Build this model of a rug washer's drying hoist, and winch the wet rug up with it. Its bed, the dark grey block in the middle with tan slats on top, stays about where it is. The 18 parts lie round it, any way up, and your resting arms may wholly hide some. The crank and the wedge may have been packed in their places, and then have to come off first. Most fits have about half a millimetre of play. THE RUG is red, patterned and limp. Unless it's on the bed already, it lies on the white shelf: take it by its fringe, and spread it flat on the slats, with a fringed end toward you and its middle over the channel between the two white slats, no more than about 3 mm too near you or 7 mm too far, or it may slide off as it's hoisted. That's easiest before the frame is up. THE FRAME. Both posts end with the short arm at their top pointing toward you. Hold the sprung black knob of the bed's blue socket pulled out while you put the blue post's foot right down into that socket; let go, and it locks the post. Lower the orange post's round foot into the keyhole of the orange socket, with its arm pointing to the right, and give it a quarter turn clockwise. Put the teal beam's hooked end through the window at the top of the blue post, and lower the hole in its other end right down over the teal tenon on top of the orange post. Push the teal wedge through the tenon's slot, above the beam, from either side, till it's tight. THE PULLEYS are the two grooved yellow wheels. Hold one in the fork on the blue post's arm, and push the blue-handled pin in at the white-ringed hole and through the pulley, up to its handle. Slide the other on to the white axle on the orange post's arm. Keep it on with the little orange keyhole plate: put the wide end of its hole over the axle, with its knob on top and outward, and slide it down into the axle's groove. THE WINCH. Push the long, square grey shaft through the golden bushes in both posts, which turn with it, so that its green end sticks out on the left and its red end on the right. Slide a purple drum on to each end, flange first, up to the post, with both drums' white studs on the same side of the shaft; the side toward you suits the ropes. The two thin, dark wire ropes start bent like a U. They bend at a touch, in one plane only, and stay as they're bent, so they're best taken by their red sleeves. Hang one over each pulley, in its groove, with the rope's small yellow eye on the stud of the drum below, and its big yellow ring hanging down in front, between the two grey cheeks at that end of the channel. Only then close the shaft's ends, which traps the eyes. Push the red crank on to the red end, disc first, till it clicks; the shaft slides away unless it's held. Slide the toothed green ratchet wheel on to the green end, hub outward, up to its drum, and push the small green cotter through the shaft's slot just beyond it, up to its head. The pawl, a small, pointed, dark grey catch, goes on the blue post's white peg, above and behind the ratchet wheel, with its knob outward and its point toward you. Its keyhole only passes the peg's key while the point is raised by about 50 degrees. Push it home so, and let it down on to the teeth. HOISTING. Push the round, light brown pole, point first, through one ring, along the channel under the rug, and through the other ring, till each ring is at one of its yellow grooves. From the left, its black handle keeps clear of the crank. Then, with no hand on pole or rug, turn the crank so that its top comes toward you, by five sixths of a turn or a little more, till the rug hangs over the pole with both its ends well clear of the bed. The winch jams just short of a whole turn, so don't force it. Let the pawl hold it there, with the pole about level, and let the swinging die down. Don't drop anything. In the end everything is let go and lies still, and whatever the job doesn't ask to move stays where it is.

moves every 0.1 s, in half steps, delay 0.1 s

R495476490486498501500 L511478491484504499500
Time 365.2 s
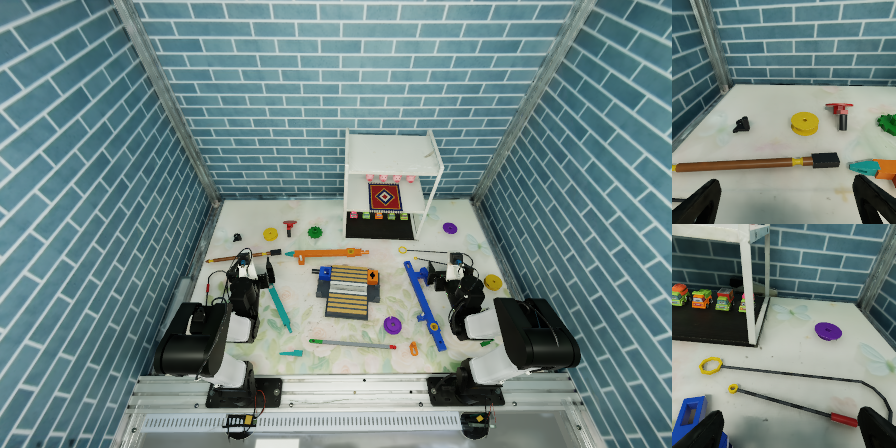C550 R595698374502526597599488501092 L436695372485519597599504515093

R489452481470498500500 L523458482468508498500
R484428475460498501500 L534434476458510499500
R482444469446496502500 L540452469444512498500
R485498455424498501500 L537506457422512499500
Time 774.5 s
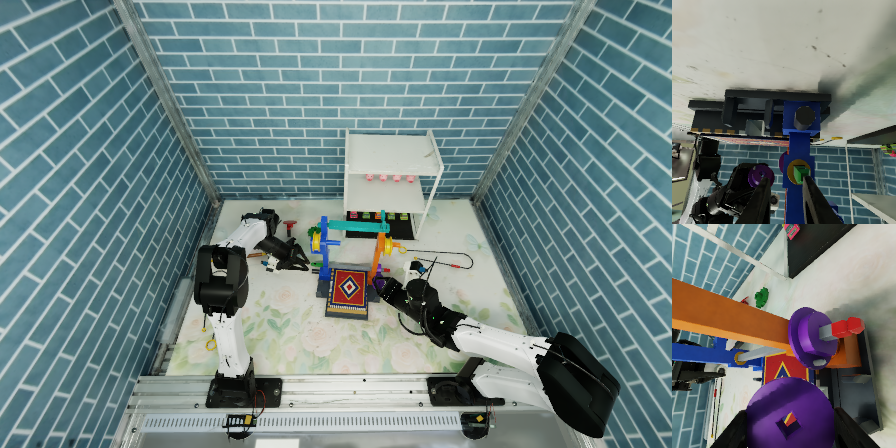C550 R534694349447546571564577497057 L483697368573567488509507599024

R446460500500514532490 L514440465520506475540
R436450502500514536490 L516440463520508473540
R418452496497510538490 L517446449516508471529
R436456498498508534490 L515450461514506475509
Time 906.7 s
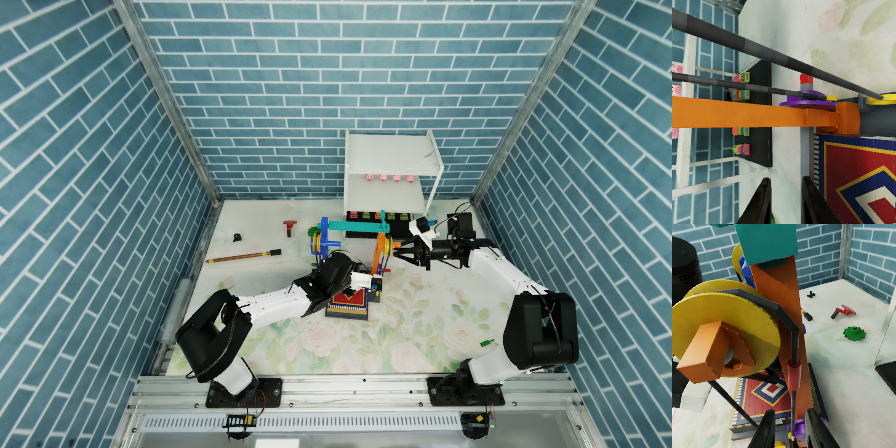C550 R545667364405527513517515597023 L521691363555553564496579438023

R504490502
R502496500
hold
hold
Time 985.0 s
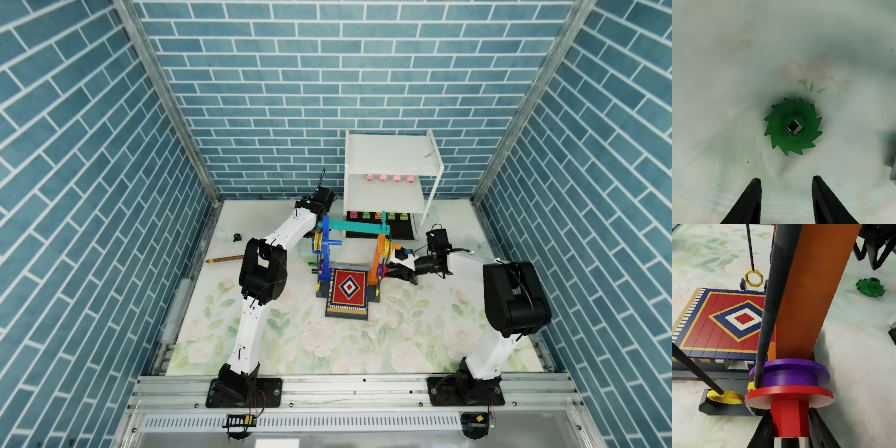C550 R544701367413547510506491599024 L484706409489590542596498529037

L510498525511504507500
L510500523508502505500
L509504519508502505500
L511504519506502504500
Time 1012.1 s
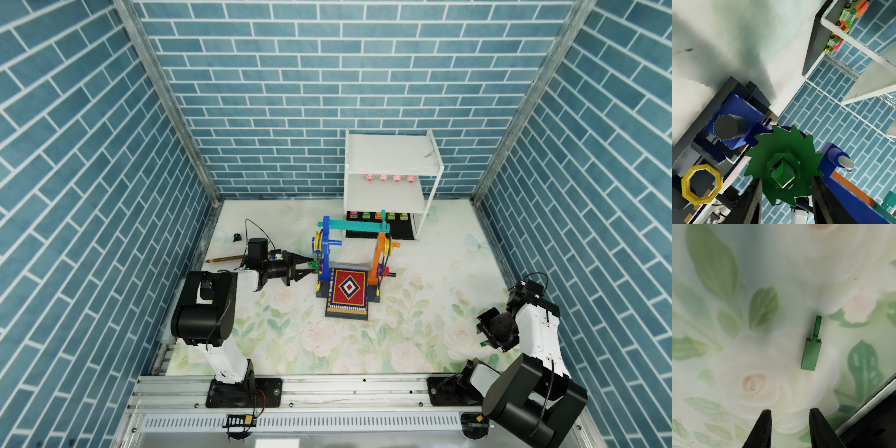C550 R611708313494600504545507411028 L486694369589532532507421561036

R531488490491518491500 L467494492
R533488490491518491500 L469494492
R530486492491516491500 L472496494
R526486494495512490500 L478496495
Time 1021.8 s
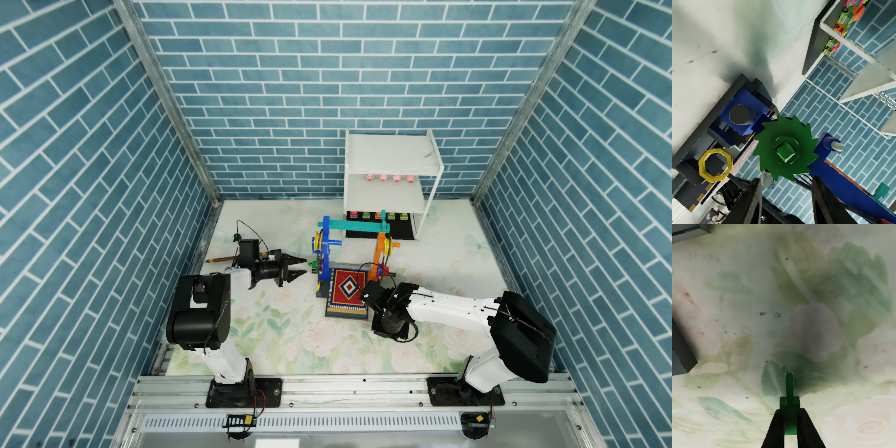C550 R542715317498600499597502474011 L481692367589532532506422562036

R512520493500498494490
R512520493500498494490
R512516495
R506508500
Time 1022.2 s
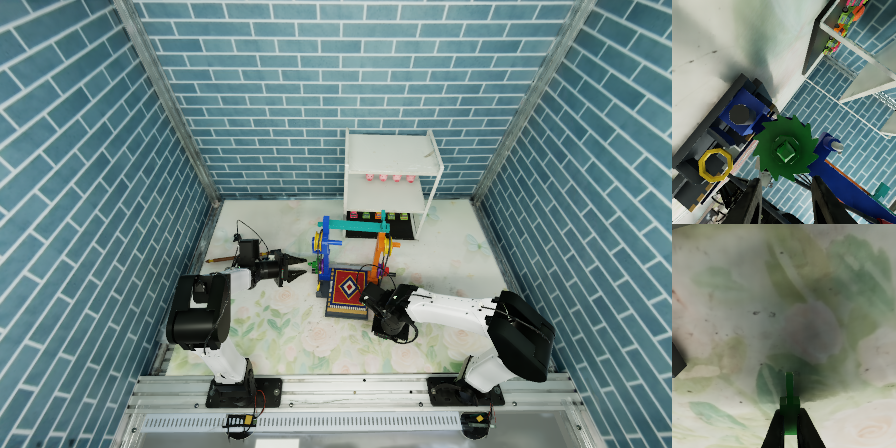C550 R543717316499600498597500475011 L481692367589532532506422562036

R502502504
hold
hold
hold
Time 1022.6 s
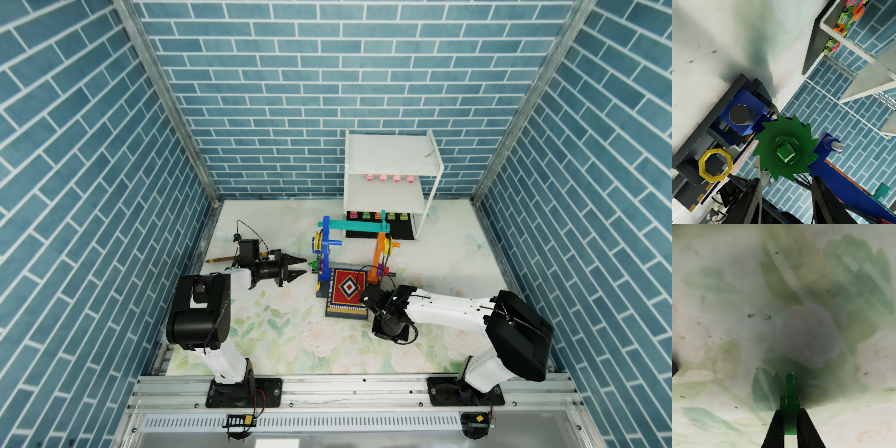C550 R543717316500600498597500475011 L481692367589532532506422562036

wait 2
R502506498
R502512498
R502516498
R500510500
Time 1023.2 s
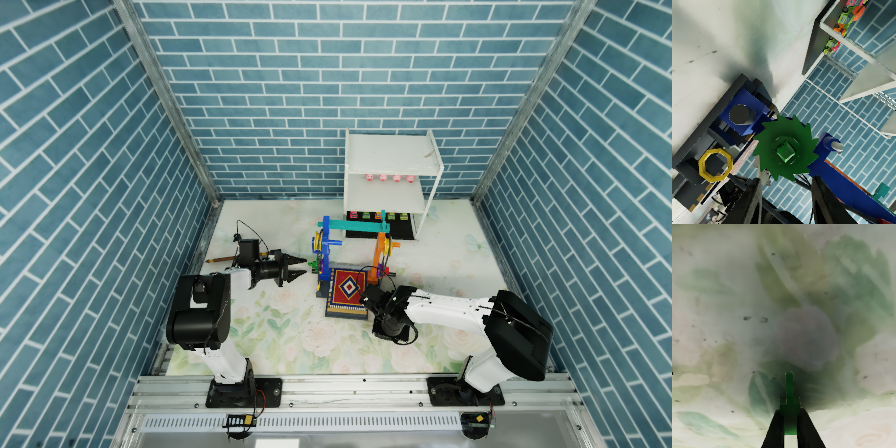C550 R544718316501600498597499475011 L481692367589532532506422562036

R500500500
hold
R500498500
R500496500
R500494500
R500492500
R500490498
R500488500
R500488500
R500488500 L510506471495500510500
R500488500 L520514443489500521500
R500488500 L525516424486500527500
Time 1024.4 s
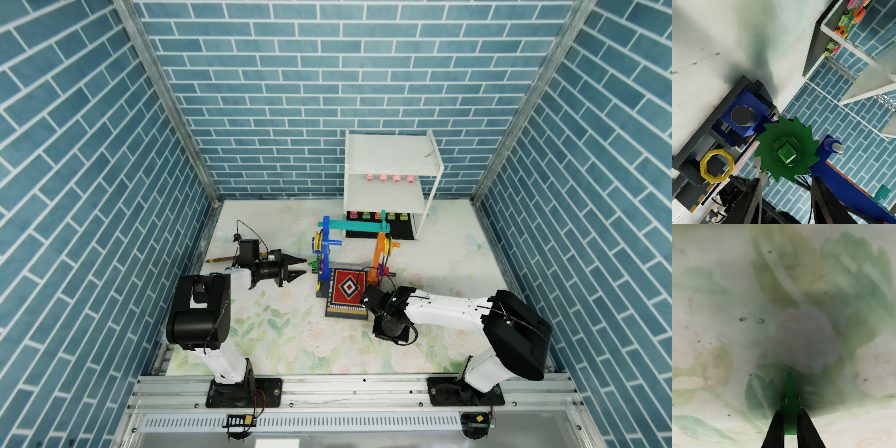C550 R544719316501600498597498475011 L481693367588534532507422563036

R500490500 L530518410482502531500
R498490500 L526526408480500533500
R496492502 L522534410478498534500
R496496502 L524538408480498537500
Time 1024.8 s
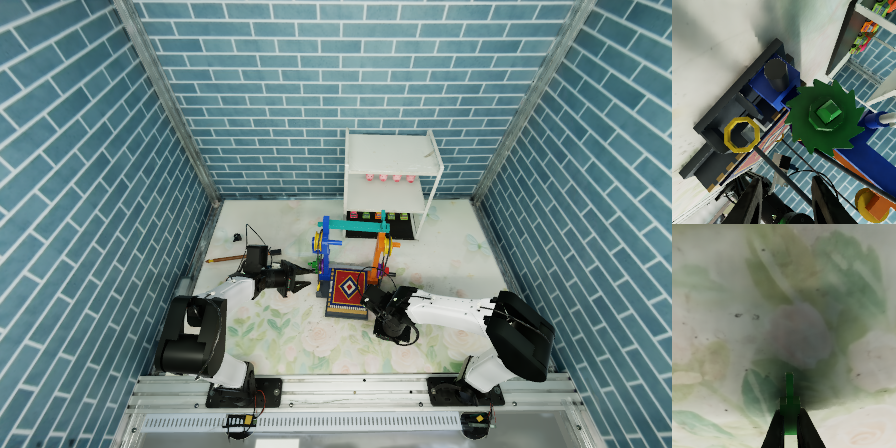C550 R545718315501600498597498475011 L487694355583548529519427566036

R496498502 L526538410485500539500
R496498502 L515532431488498531500
R496498502 L516532437492498533491
R496498502 L520532439498500536491
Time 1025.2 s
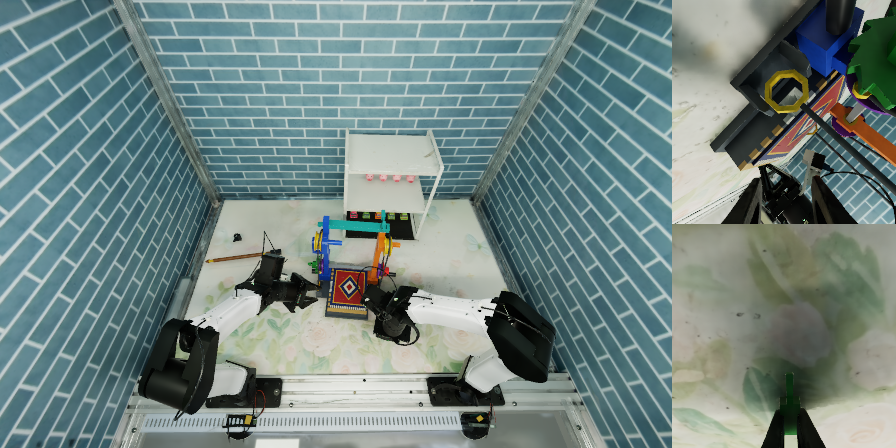C550 R544717315501600498597499475011 L493697344575561524532434568034

L532530436505506540494
R500498500 L534528440511506541500
R500498498500500498515 L529528452517506543500
R500498498500500498515 L527526460521506543500
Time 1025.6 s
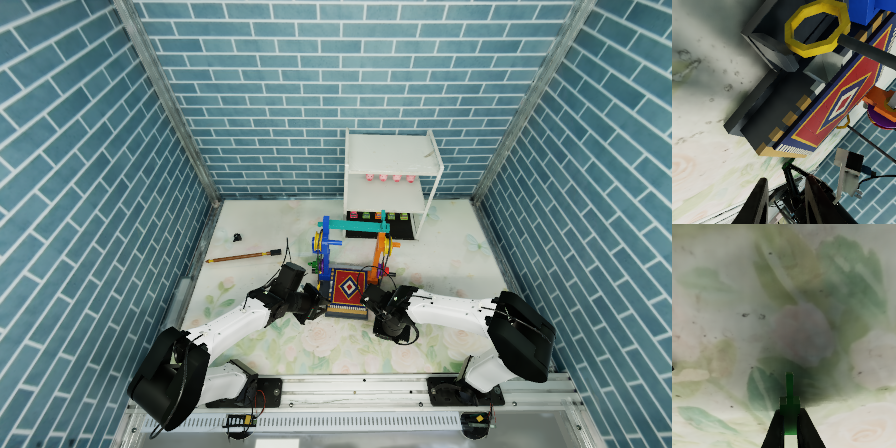C550 R544717316501600499597499475012 L502700333566572521549438561027

R502474500500500500512 L526518472527508540500
R504452500 L529510482533508538500
R525438510500508500500 L531508490534510536500
R548436521498514498500 L529508490534510536500
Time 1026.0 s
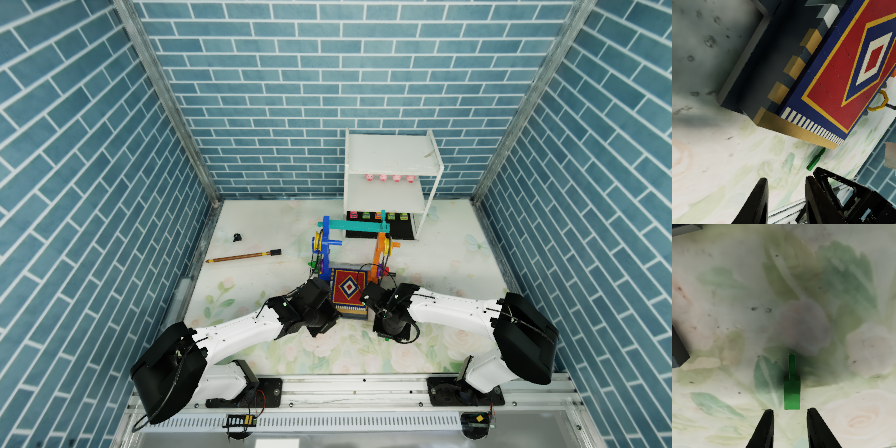C550 R543712316500600499597500476025 L510704325555580524566441547027

R555454518496514494500 L518504499528504530500
R567464518493514492500 L514502501526504526500
R569466519494514494500 L512502499526506526500
R578462527496518496500 L518504493526510528500
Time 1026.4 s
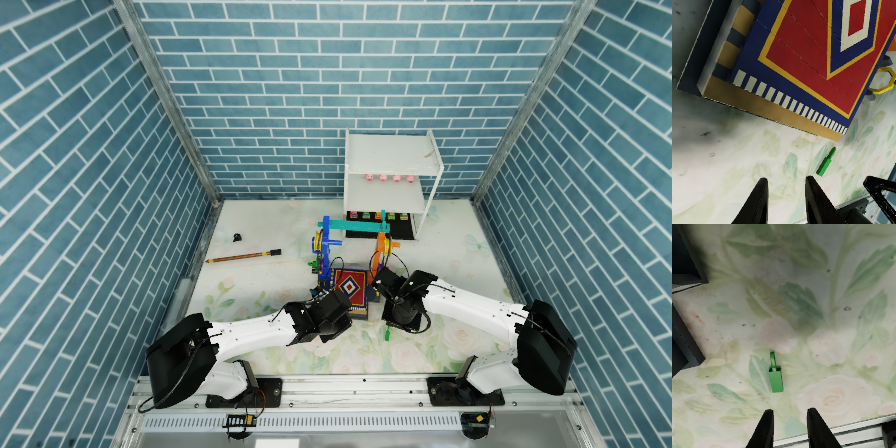C550 R550704320499600500594500467025 L516706323546583531575445536027

R555470518498510496500 L508502495522508523500
R551470517496508496516 L508502497522508523500
R557470520496510496516 L510502495524510524500
R570462531496516498508 L519504489526514528500
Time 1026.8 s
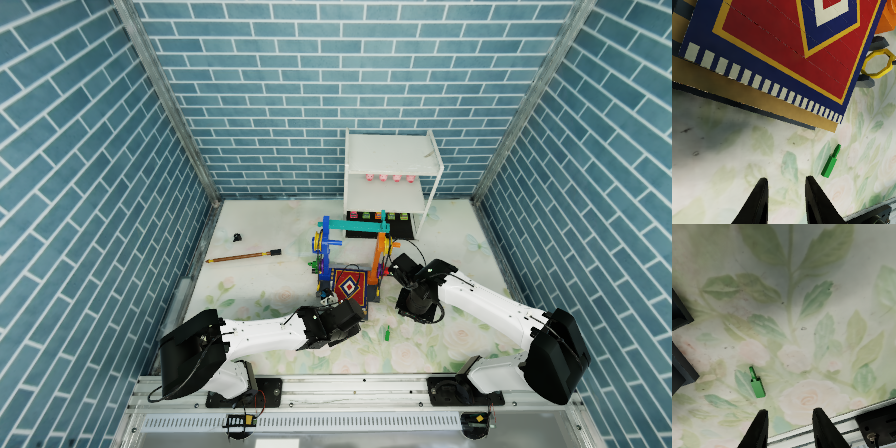C550 R559698325500600499591500458036 L520707321541584536582449527027

R551472521498510498500 L510502493522510523500
R551470517498508498500 L506500498522510523500
R555470518496510498500 L508500497524510524500
R570460529496516500500 L517502491526514528500
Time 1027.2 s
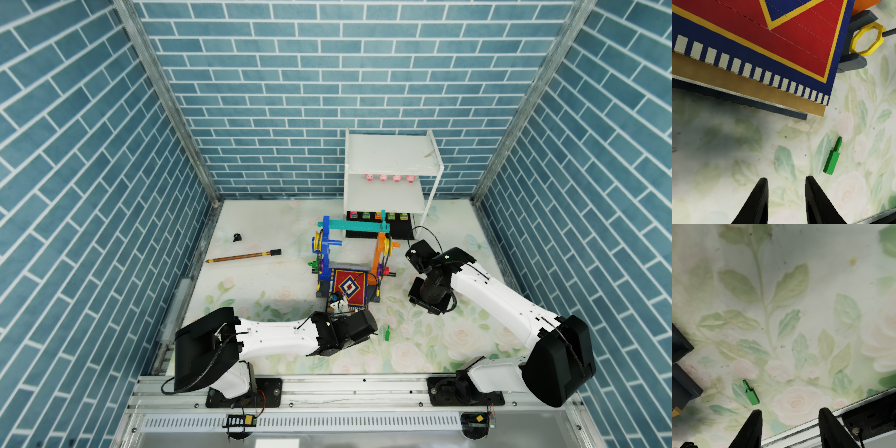C550 R568693330501600499586499449040 L525708318536584540587454517027

R549470521498510500500 L509502491522512525500
R547474517496508500500 L506502496524510524500
R553474516494508498500 L506500496526510526500
R566466530494514500500 L515500491528514530500
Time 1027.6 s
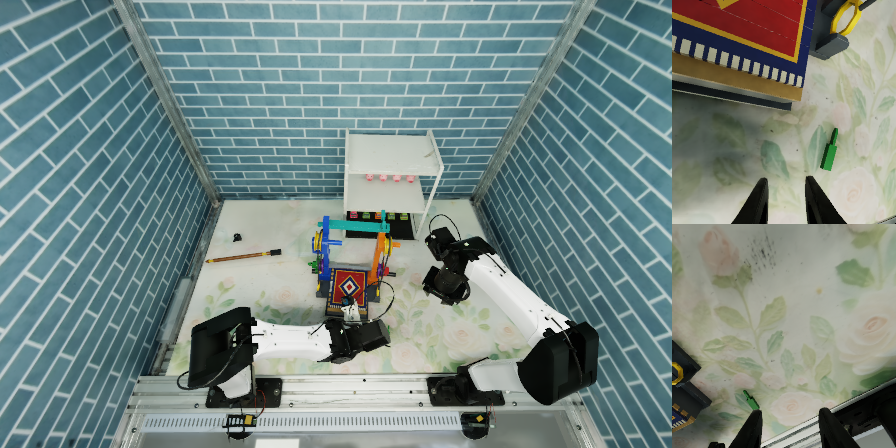C550 R577686334500600500581500441040 L529709316532583545592460508027

R548478523494510500500 L508500493522512525500
R522496507492502501500 L512500493526514528500
R506508494492496501500 L517502489532516534500
R500510494492496501500 L529502484537520538500
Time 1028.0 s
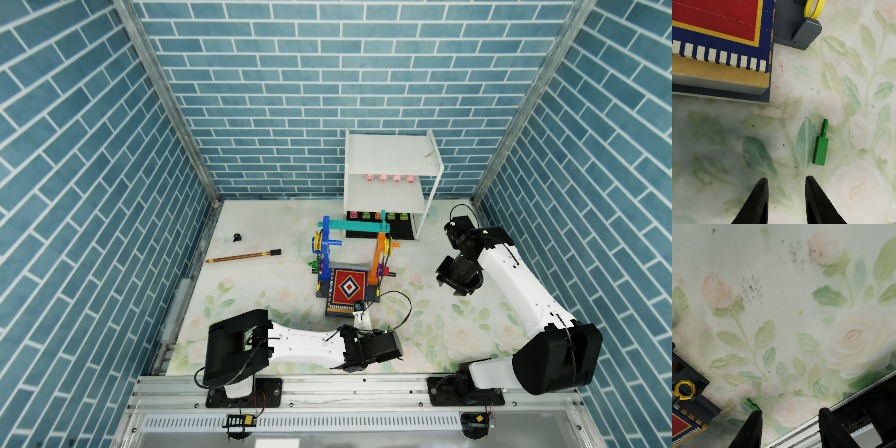C550 R584682338501600501576500436040 L534710313528582551595468498027

R500510498494496500500 L523502484535520538500
R498510500 L510498493532516534500
R498508500 L494494504526510528500
R498506500 L492494503524508524500
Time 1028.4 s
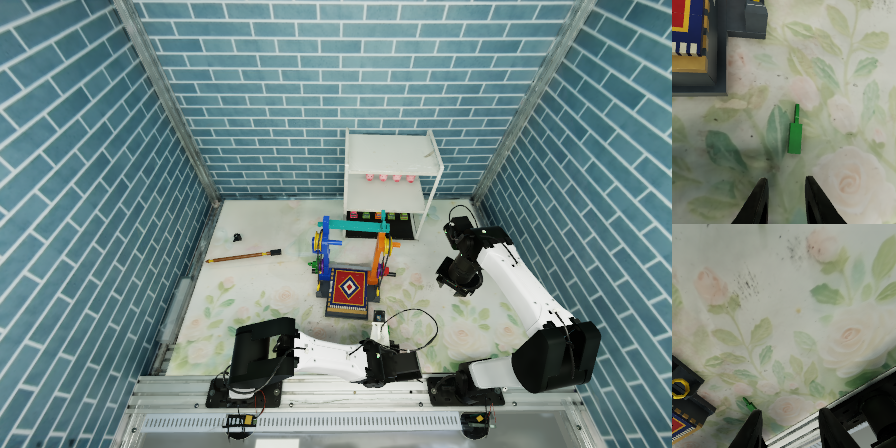C550 R584682338501600499577498437040 L541712309524578558597481485027

L494496502522508525500
L498498498522510523500
L498498496520510523500
L496498498520508523500
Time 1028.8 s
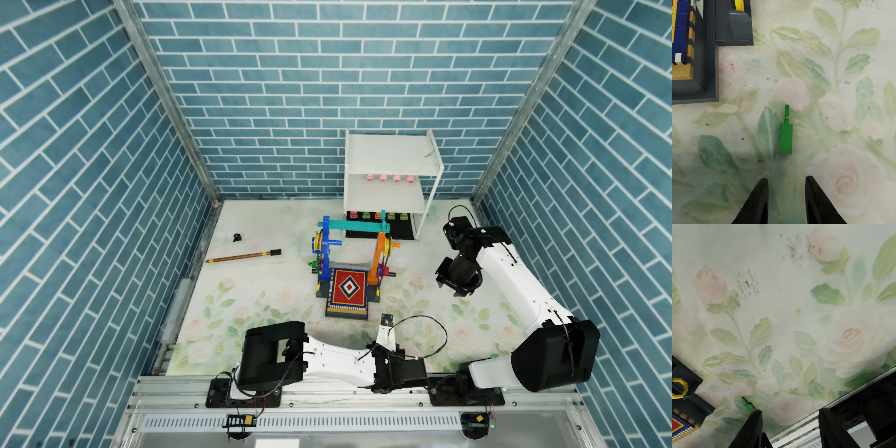C550 R584682338501600498578498437040 L543712309522576561597488480027

L498496498520508523500
L496496500517508521500
L488496501515506517500
L484496505513504515500
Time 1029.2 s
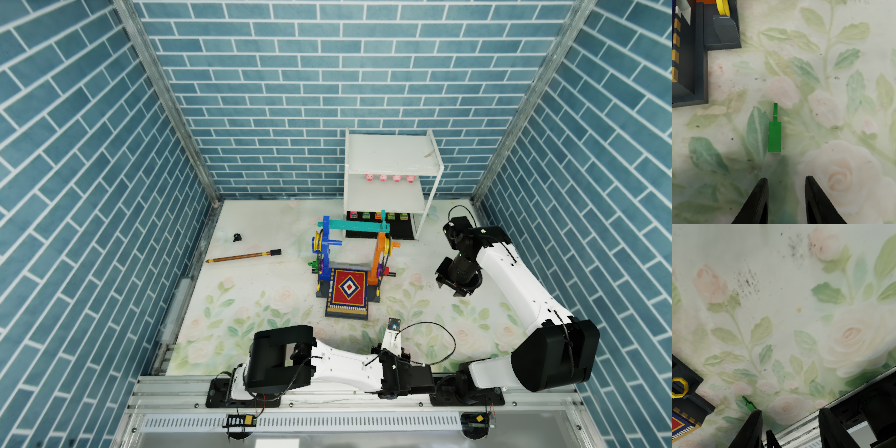C550 R584682338500600498578498437040 L545712308521574564597493477027

L482496505513502513500
L484496505511502513500
L484496503511502511500
L486496503511502511500
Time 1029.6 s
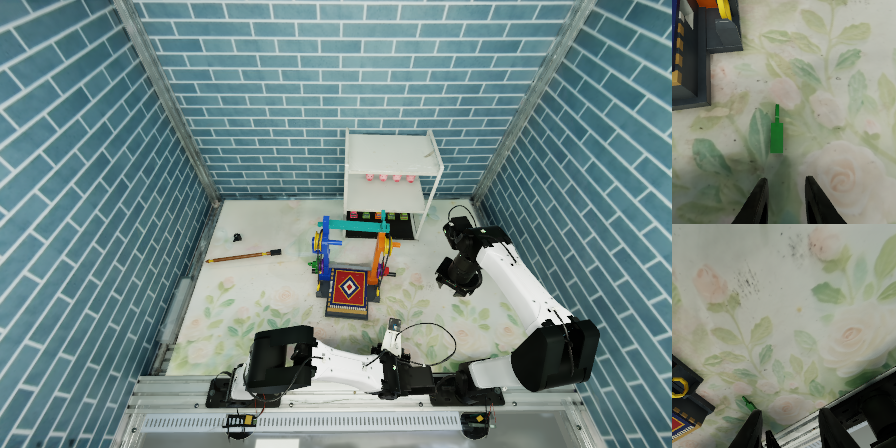C550 R584683338500600498578498437040 L545712308520573565597495476027

L488498503509502509500
L490500503505502508500
L494500502
hold
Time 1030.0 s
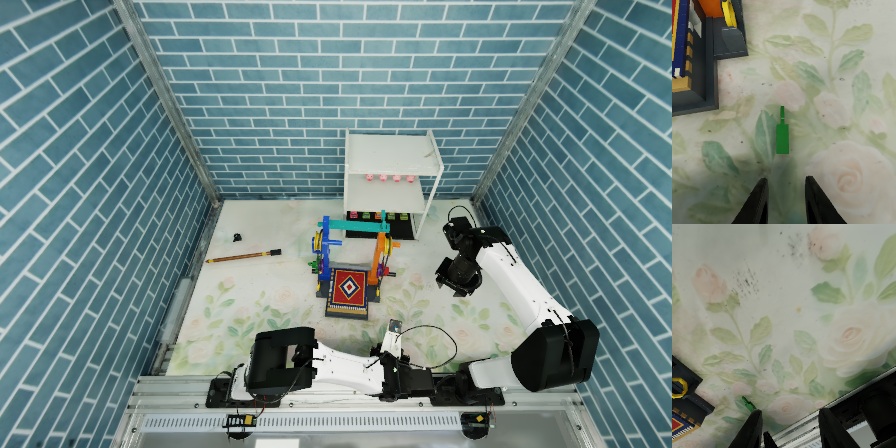C550 R584683338500600498578498437040 L544712308518572567597500475027

hold
hold
hold
L503514514
L506524524
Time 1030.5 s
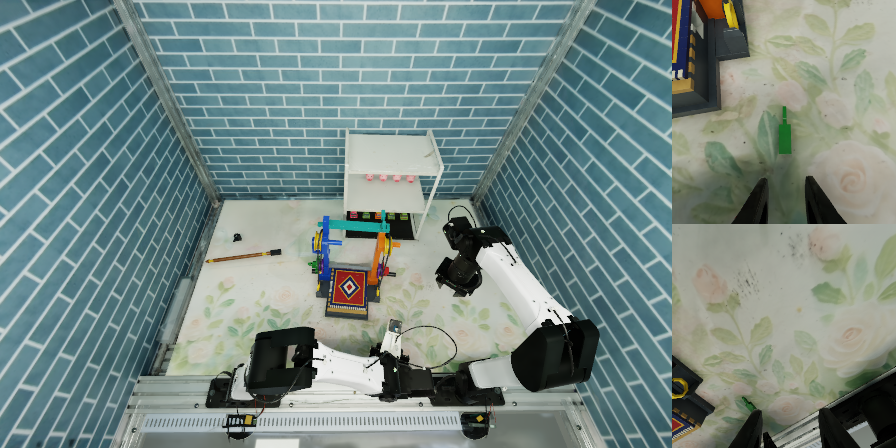C550 R584683338500600498578498437040 L543712308517572568597501474027

L506530526
L504534528
L504534524
L503532520
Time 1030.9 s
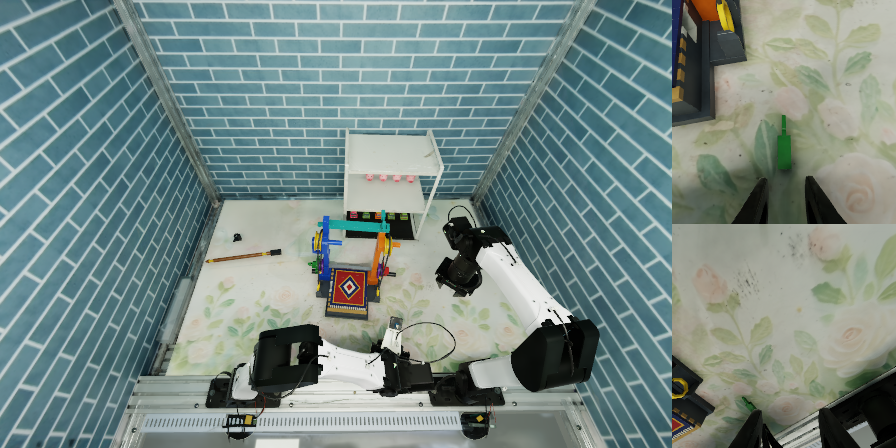C550 R584683338500600498578498437040 L544715312517571568597502474027

L503530516
L501524512
L501524510
L501526510
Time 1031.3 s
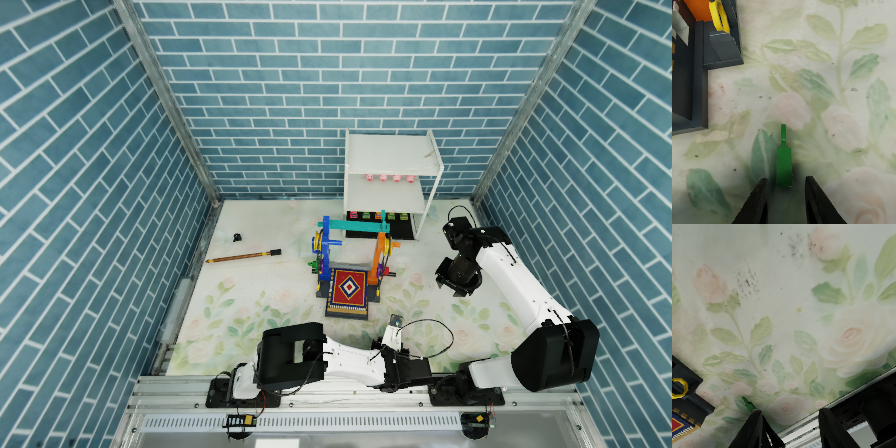C550 R584683338500600498578498437040 L545717314517571569597502474027

L499528512
L499528510
L498522506
L498518502
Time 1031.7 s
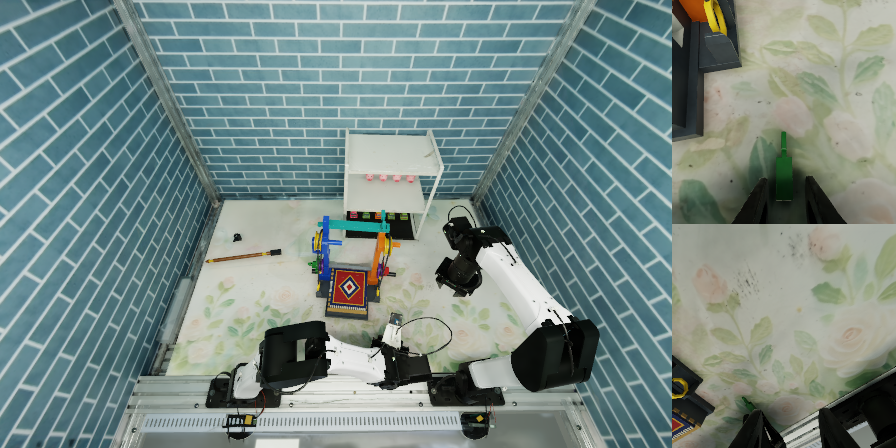C550 R584683338500600498578498437040 L545719316517570569597502474027

L498516498
L496516498
L496518498
L496514500
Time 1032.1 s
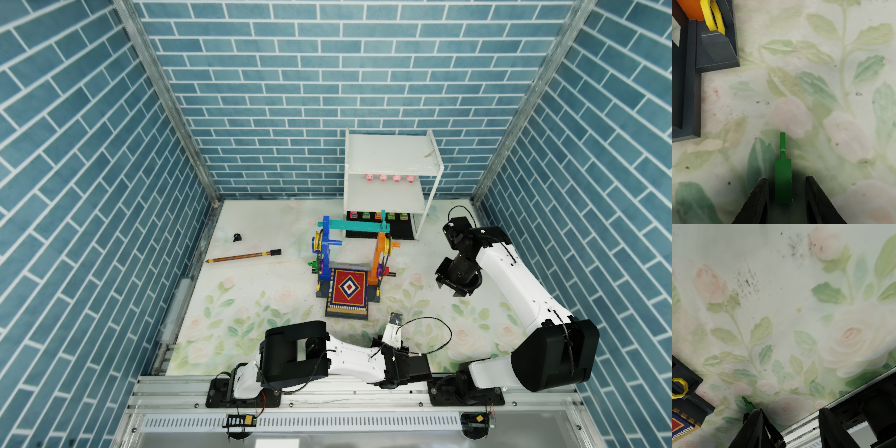C550 R584683338500600498578498437040 L545719316517571569597502474027

L500508500
L500504500
hold
hold
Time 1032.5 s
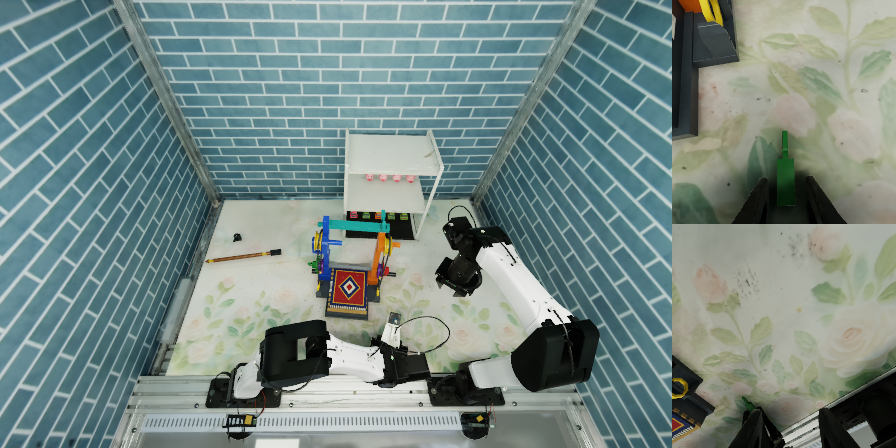C550 R584683338500600498578498437040 L545720316518572568597501474027

L498504498
L498504498
hold
L498504498500500500473
L498502498500500500473
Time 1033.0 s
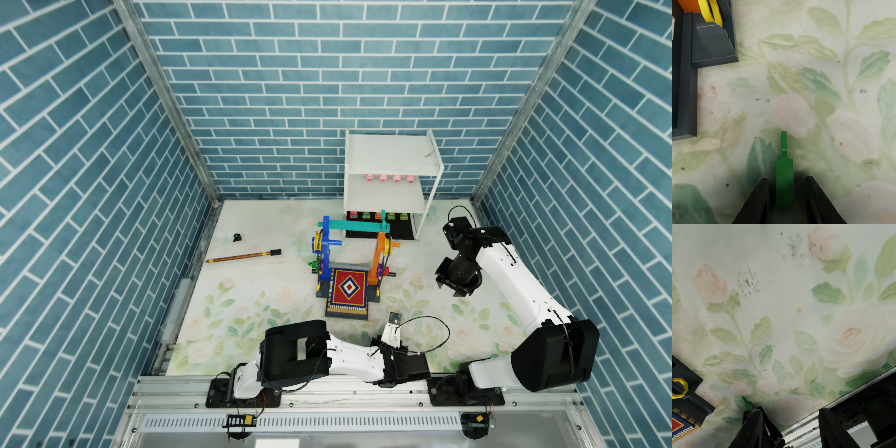C550 R584683338500600498578498437040 L545720317518571568597501474019

L500502496500500500490
L500504496498500500490
L500502496498500500490
L500502496
L500502496
L500488496
L500474498
L498450498
L502424498
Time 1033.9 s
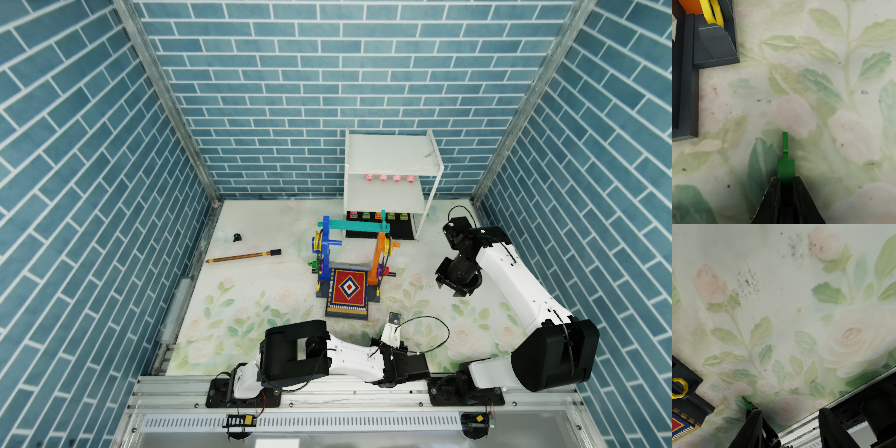C550 R584683338500600498578498437040 L545720317517571568597501474011

L502424500
L508428503504500494490
L511440507507498489490
L511450507507498491490
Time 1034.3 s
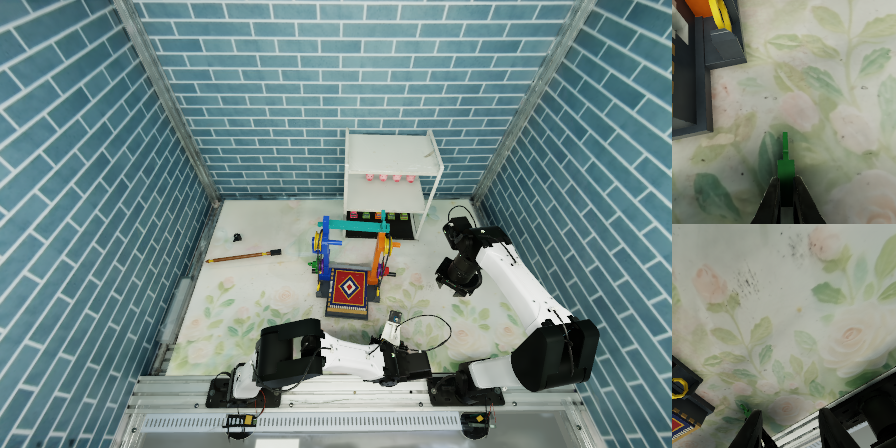C550 R584683338500600498578498437040 L543717315515574565596504473011

L513450509507498489490
L513450509507498489490
L515452509507498489490
L511462507507498491490
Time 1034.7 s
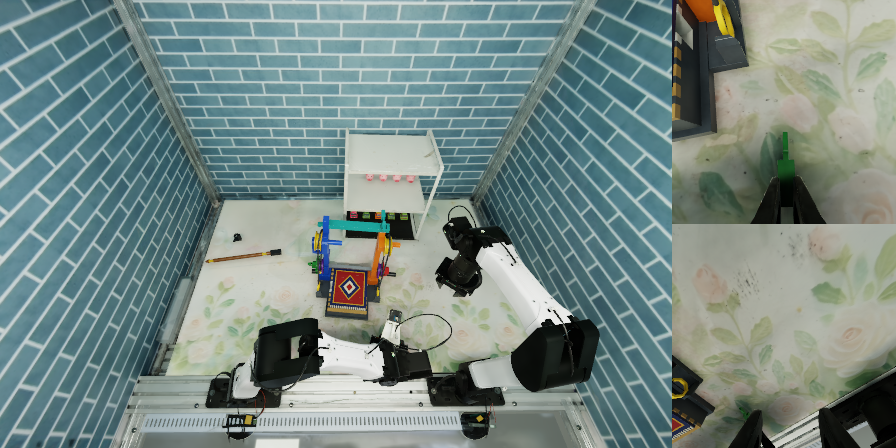C550 R584683338500600498578498437040 L544715315516574565596503473011

L505480508506498496490
L496496506
L496502504
L498504500
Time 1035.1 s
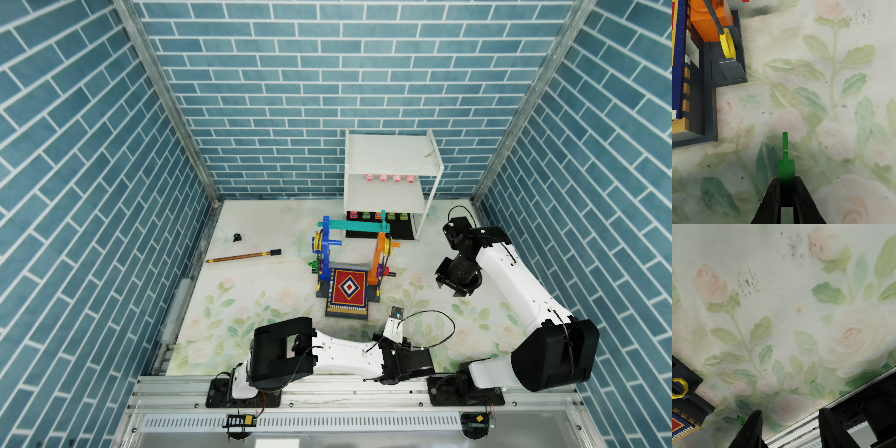C550 R584683338500600498578498437040 L545711316518572567597500474011

L498504500
L498504500
L498506500
L498506498
L498506498
L498504500
L498504500
L498504500
L498504498
L498504498
L498504500
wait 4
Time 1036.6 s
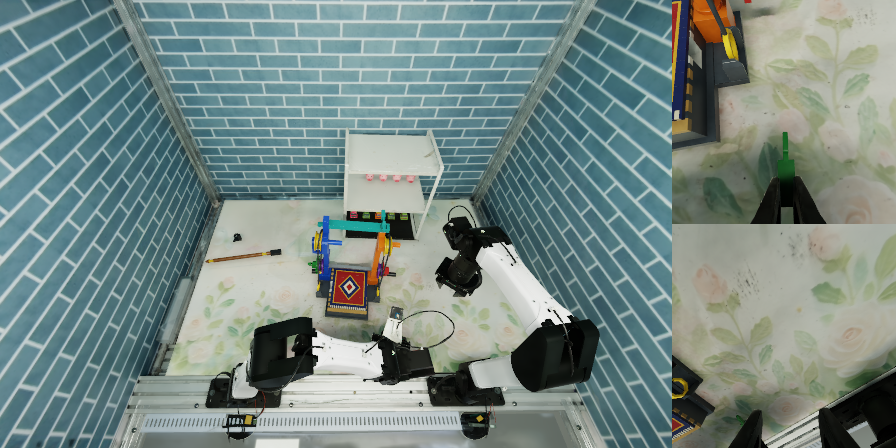C550 R584683338500600498578498437040 L545711316518571568597501474011

L480498501488492495490
L460496505477484488490
L442490508467478480490
L436480508460474475490
L440480504456472473490
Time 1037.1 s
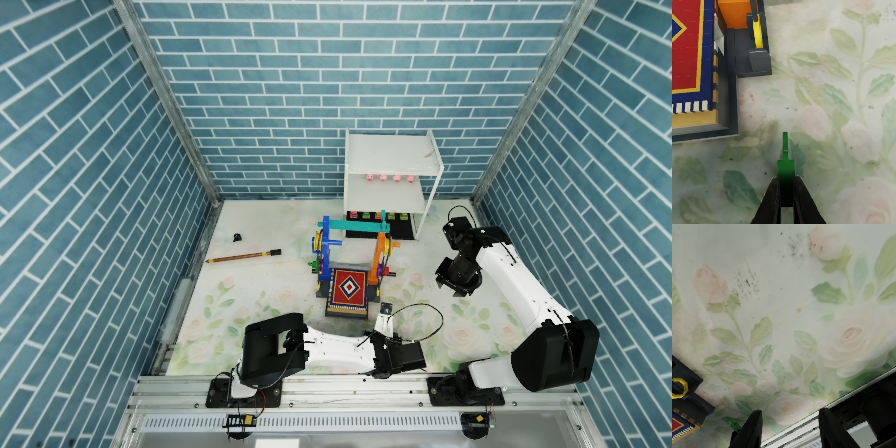C550 R584683338500600498578498437040 L538711318516576563598495482011

L442486498454474475490
L441494494454474477490
L439496492452476477490
L439494490452476477490
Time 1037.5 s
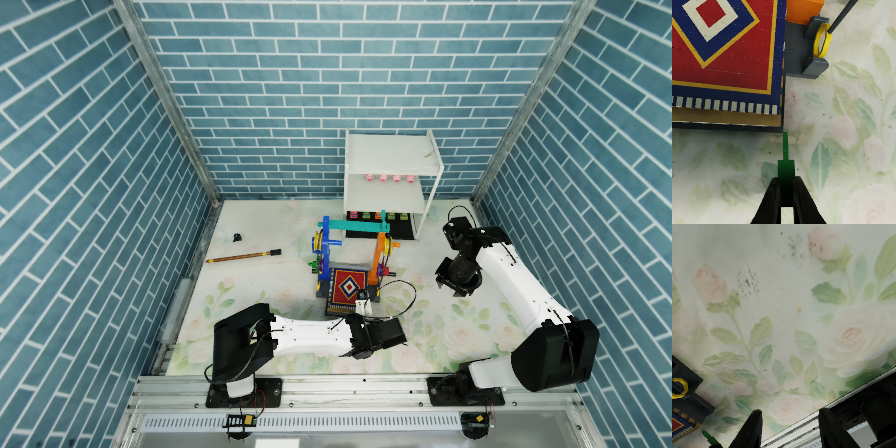C550 R584683338500600498578498437040 L529707321517585550598480500011

L441492490452476475490
L443492490452476475490
L445492488452476475490
L445492486452478475490
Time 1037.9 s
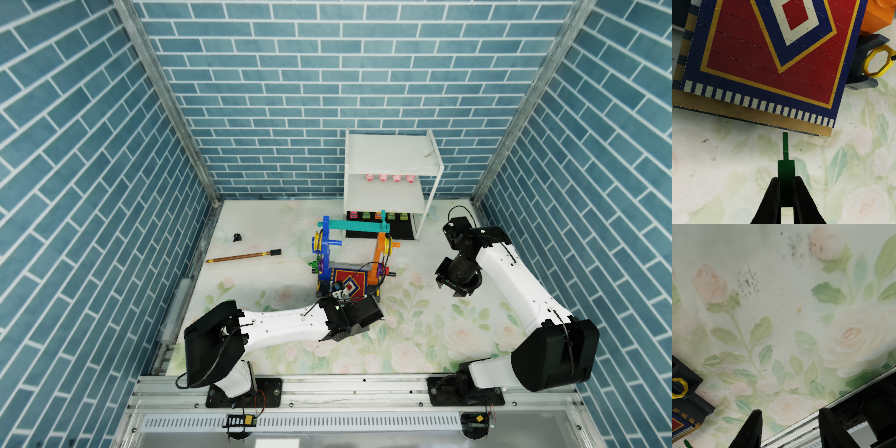C550 R584683338500600498578498437040 L518704323521591536593470520011

L445492486452478475490
L447490484452480473490
L449490483452480473490
L451488485452480473490
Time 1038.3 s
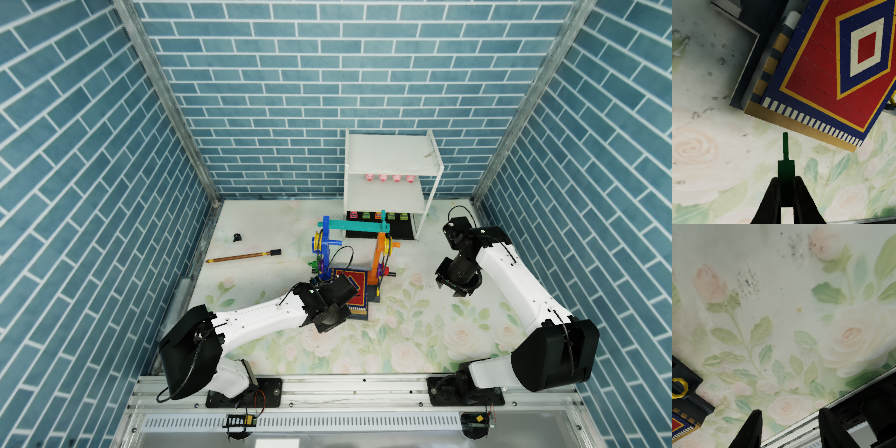C550 R584683338500600498578498437040 L508702325528594521585466541011

L453486487452480471490
L457484491454480471490
L459482493456480471490
L466480500458482471490
